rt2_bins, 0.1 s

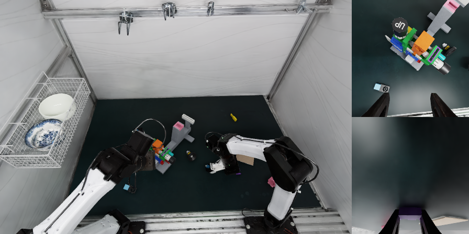R 242 -207 16, 0 -38 -93, 100 1 0, 27. L 210 192 223, 53 -11 -84, -5 -99 10, 59. Camera -129 82 875, 64 -2 -77, -4 -100 -1

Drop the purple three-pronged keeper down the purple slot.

0 128 128 130 128 128 128 213 128 128 128 128 128 128 87
